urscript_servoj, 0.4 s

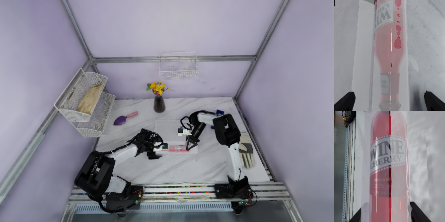R joints 22 132 92 -81 -45 -68, 255 -72 34, -60 52 -61, 71 0 -71, 51. L joints -26 80 33 -12 24 64, 242 107 49, 25 -59 -77, -95 1 -32, 89. Camera -146 61 888, 65 0 -76, -2 -100 -1
servoj([0.3808, 2.3010, 1.6010, -1.4126, -0.7904, -1.1871]) # right
rq_move(115) # right
servoj([-0.4471, 1.3919, 0.5814, -0.2153, 0.4230, 1.1130]) # left
rq_move(12) # left

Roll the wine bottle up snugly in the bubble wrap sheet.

servoj([0.3852, 2.2994, 1.6010, -1.4173, -0.7821, -1.2014]) # right
rq_move(145) # right
servoj([-0.4526, 1.3101, 0.5418, -0.2220, 0.3036, 1.1250]) # left
rq_move(0) # left
